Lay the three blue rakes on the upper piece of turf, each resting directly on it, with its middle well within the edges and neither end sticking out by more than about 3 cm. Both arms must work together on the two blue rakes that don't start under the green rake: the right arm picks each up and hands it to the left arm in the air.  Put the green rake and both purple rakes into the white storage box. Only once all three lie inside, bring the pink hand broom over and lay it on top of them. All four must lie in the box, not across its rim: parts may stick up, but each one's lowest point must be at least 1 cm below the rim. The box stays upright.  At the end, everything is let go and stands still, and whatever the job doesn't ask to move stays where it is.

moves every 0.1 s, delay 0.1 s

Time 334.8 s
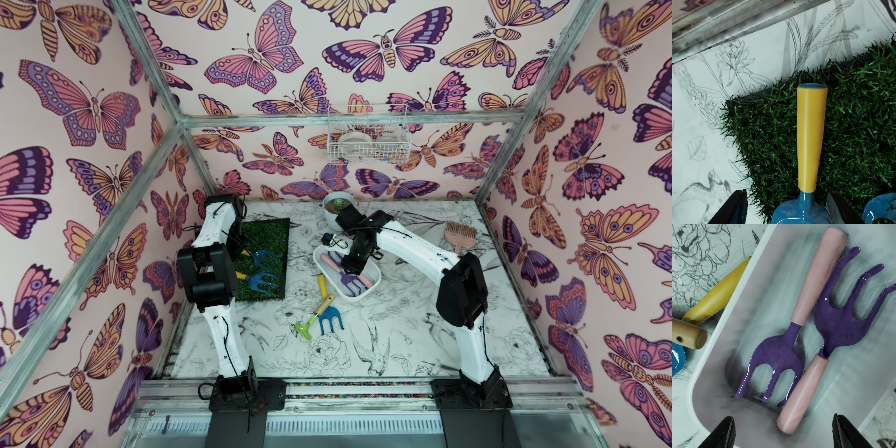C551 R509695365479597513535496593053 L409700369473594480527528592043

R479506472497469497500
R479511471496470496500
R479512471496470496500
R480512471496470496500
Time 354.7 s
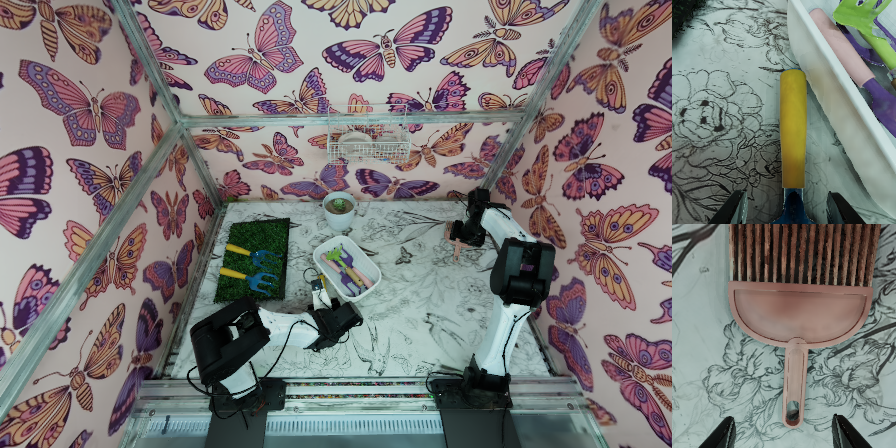C551 R611709399508596527594501467053 L488716346489563577596488524043

R505518501497504500500 L504499503504501500500
R504516500497503500500 L503497503504501500500
R503516499497503500500 L502497503504500500500
R503516499496503500500 L502498502503500500500
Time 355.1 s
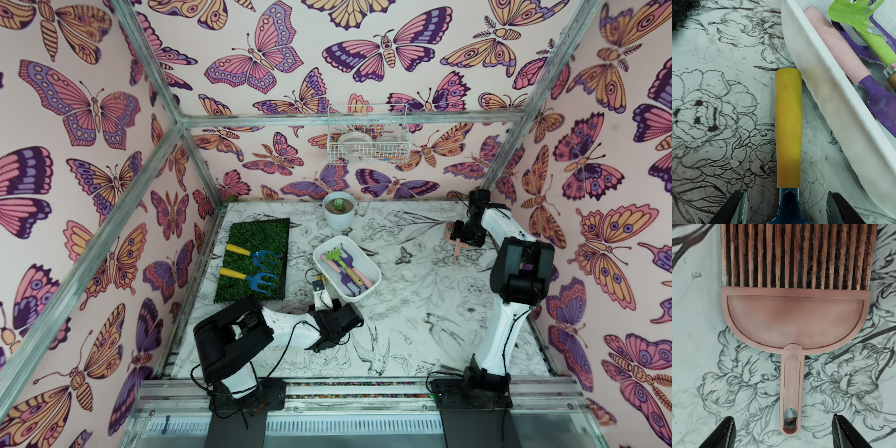C551 R612710400508596527594502465053 L488717346489562578597489523043

R502516498496503500500 L502498502503500500500
R502515498497502500500 L501499502
R502510498498502500500
R501504499
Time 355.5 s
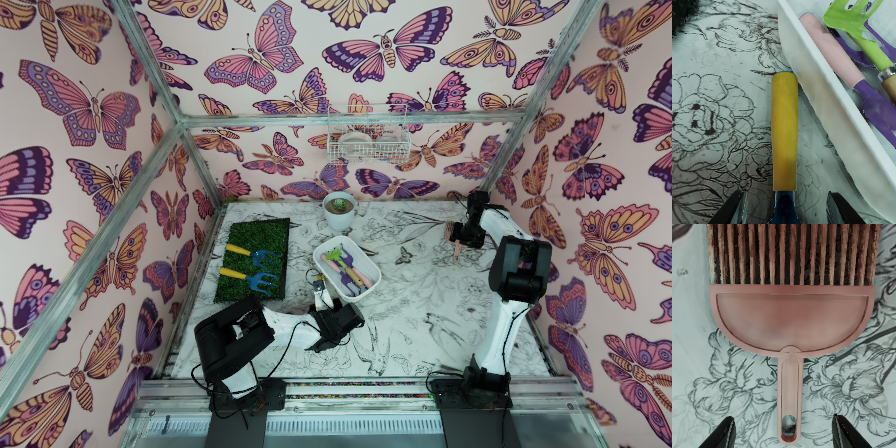C551 R613713400509596525593501464053 L489716346489560579597488522043

R501502499
R500503498
R500502498
R499502498
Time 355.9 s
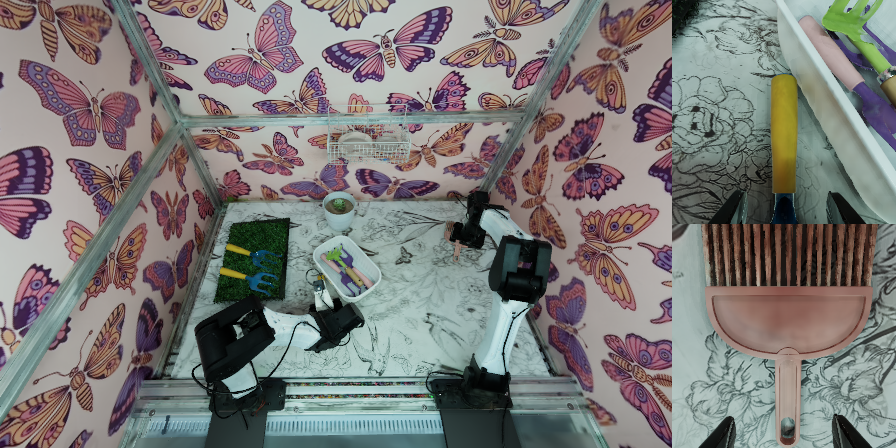C551 R613714400509596525593501463053 L489716346489560580597488522043

R499502498
R499502498
R499502498
R499502499
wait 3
R501511500 L498505506500500500495
R503520501 L497509511500499500495
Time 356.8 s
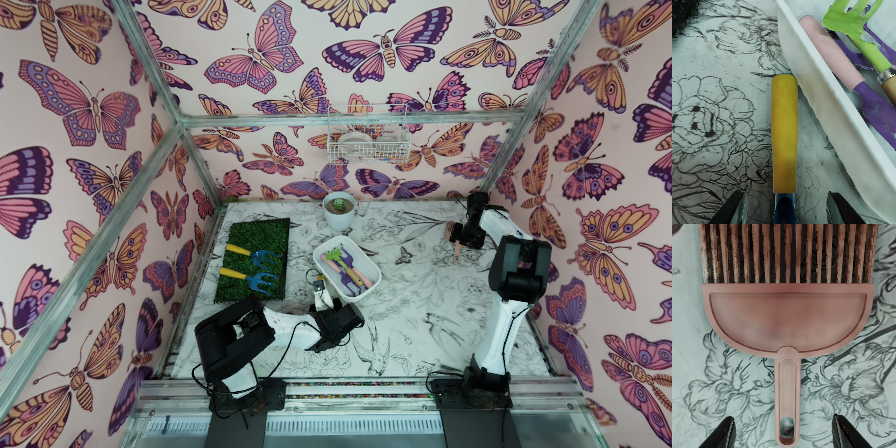C551 R613714400509596525593501463053 L489716346489560580597488522042

R503525501 L498511513
R504517502 L500506511
R503510504 L502504512
R502504505 L503504512501501497500
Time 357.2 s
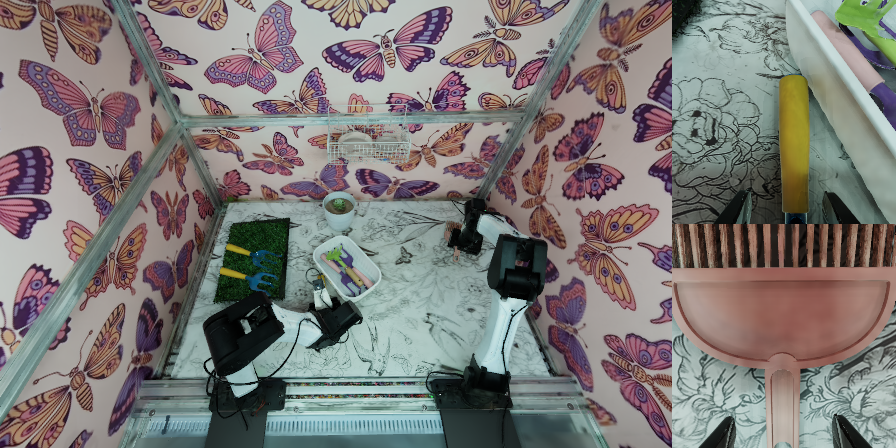C551 R614722399509597522593500462053 L487719349487559580597491523039

R501505504 L502507513
R501507502 L503507511
R501507502 L504505510500501497500
R501506502 L505504510500501497500
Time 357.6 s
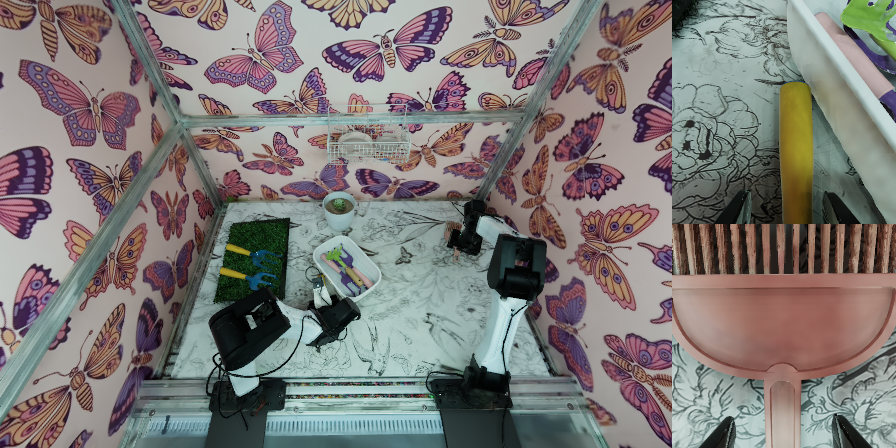C551 R614724400509597524592501462053 L486721352486558580597491523039

R501505501 L504504510500501497500
R500505501 L504504511500501497500
R501504501 L505502509500501496500
R501502501 L506500506500501496500
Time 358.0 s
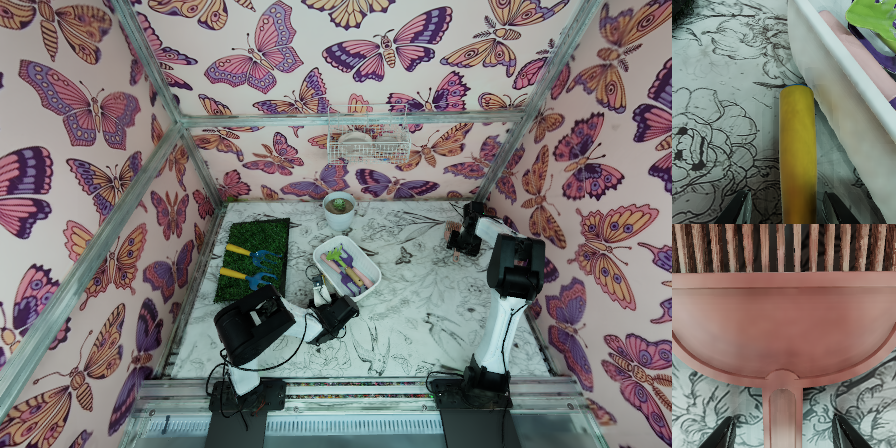C551 R614725400509597524592501462053 L486723354486558580597491524039

L506499505500501496500
L506499504500501497500
L505499504499501497500
L505499503499501497500
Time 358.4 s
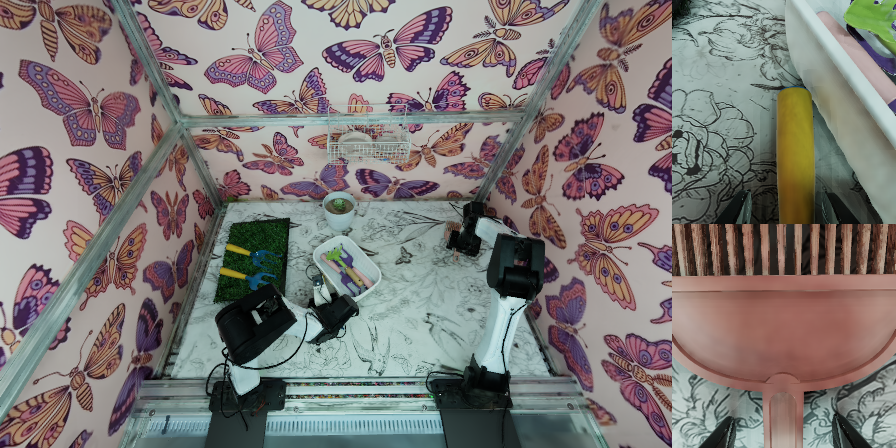C551 R614725400509596525592501462053 L486723355486558580597491523039

L504498503500501497500
L505497503
L504497503
L502498502
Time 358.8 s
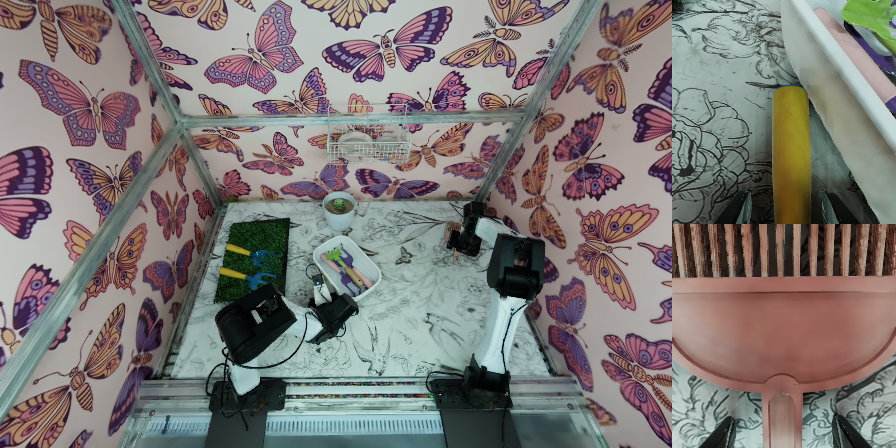C551 R614725400509596525592501462053 L487724355488559580597489522039

L502498502
L501498501
L501498501
hold
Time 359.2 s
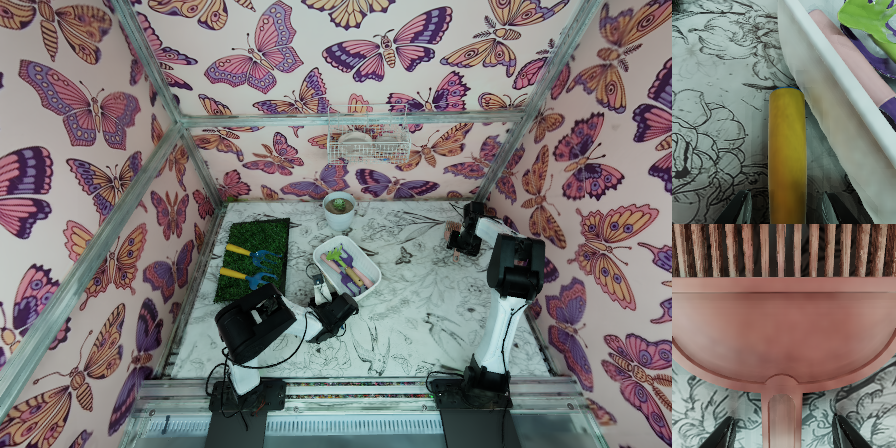C551 R614725400509596525593501463053 L487723355489559580597488522039

hold
R499501499499501500460 L500499500500500500461
R499501499499501500460 L500499500500500500461
R499501499499501500466 L500499500500500500481
R498501499499501500480 L500499500500500500481
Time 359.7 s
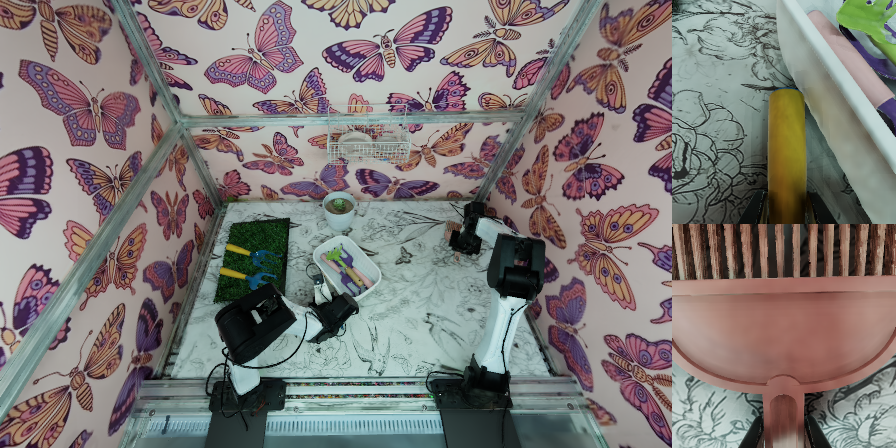C551 R615725400510596525593500462020 L488723355489559580597488522020

R498501499499500500481 L499499500500500500481
R498501500499500500481
R499494500 L498495498
R500487500 L496491497
R494471498500497500490 L490478493500497500490
R488455496501494500490 L484468490500495500490
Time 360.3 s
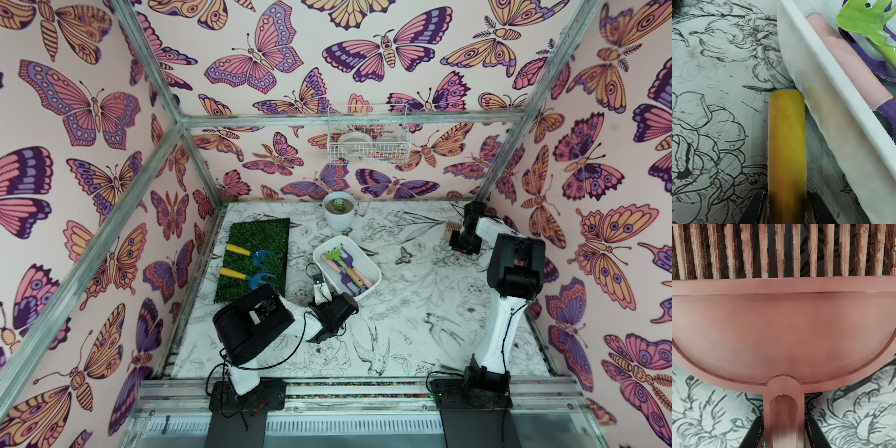C551 R614725400509597524593500462019 L487722355489559580597488522020

R476452493503490500490 L477466493500492500490
R464449492505487500490 L471468497499489501490
R455449494508485500490 L467473501499487503490
R464458498508488500490 L472482501499489504490
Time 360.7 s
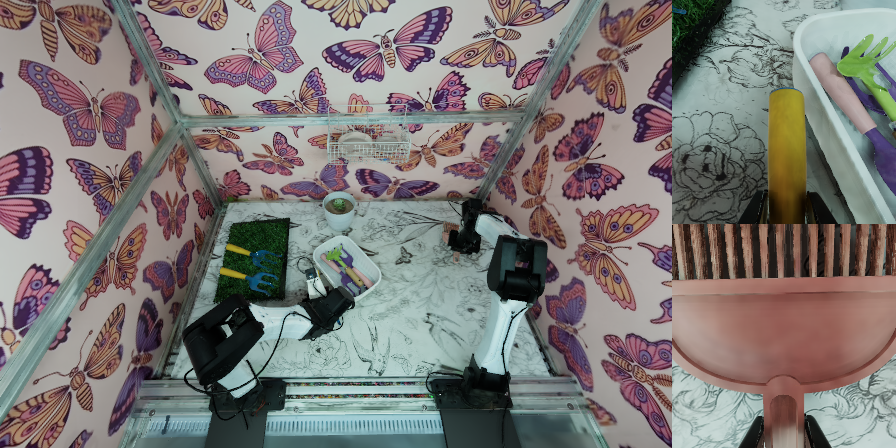C551 R609719396508598520595499468019 L483711355486559579595485527020

R466466496508488500490 L471485505500489504490
R465469495507488500490 L468486511500489503490
R459469492508486500490 L464483517501487502490
R464467499509488500490 L474483514502490501490
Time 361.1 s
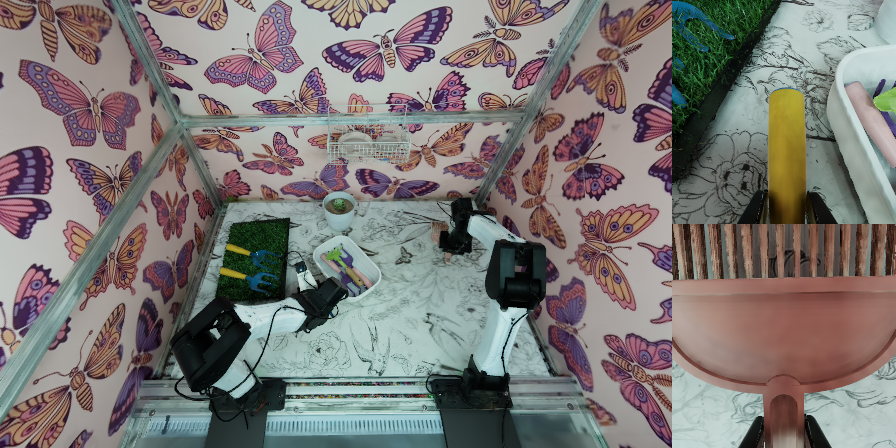C551 R598715391505598521598499479019 L474707357476561576591488538020

R464466499510488501490 L478486516501492502490
R464467499510489501490 L476488518500492502490
R458469494510487501490 L470489523500490502490
R464470498510489502490 L478493517500493502490
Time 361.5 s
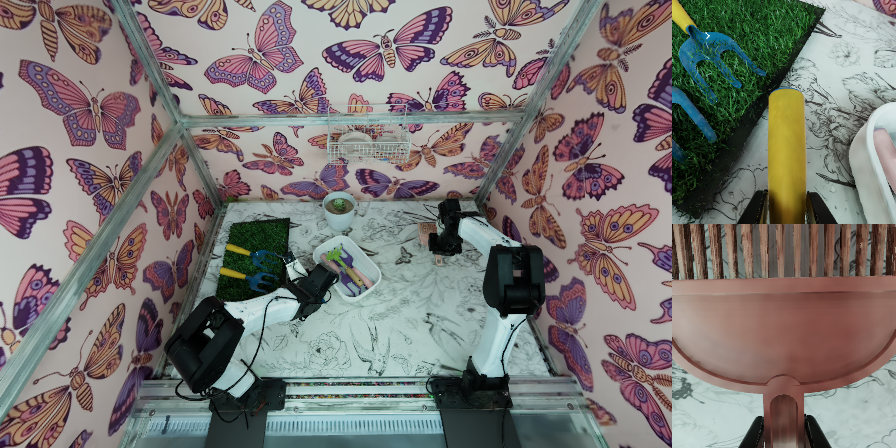C551 R587712388503597522599499490019 L465702364468559574586487549020

R463469499510489502490 L482497517499494502490
R463469499510489502490 L481501520498493502490
R457470496510487502490 L475500526498491501490
R463471497510489502490 L481500520498493501490
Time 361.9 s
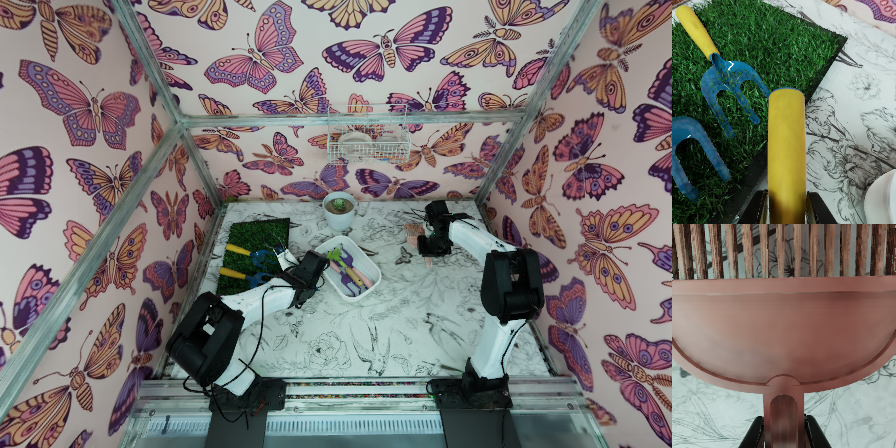C551 R576709385500597524600500500019 L457700370460559571581487557020

R464471497510489502490 L483501519498494501490
R463471496510489503490 L482503521498493501490
R456470494510488503490 L476503526498491501490
R463471496510490503490 L481503519498493501490
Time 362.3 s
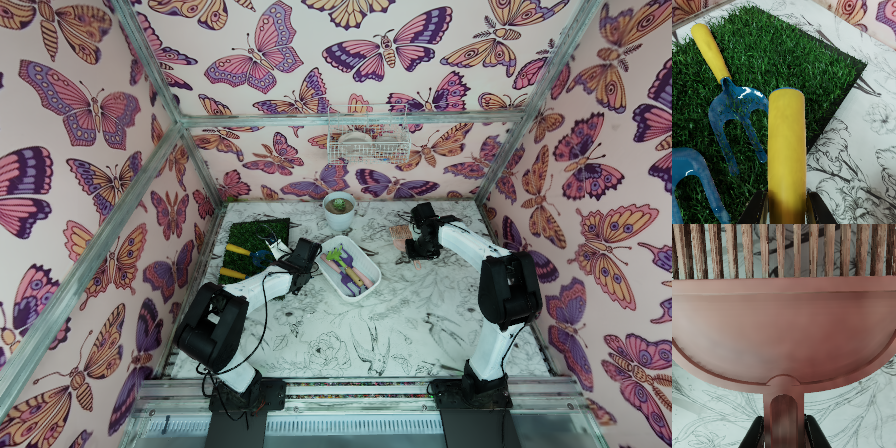C551 R564707381497597525599500512019 L450699378454559566576487564020

R464471496510490503490 L482503519499493501490
R463471496509490503490 L482503521498493500490
R457470493509488504490 L476504526498491500490
R463470496509490504490 L481504520498493500490
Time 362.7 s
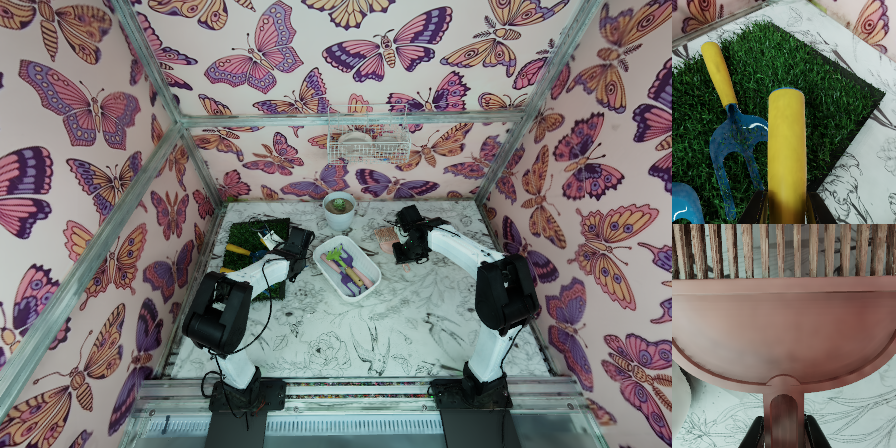C551 R553706378493596526597501523019 L443698385448559562569487571020

R464468497509491504490 L482505518498493501490
R462466498510491505490 L482505520498492501490
R454464496510489505490 L476505526498490500490
R461466498510491505490 L480505519498491500490
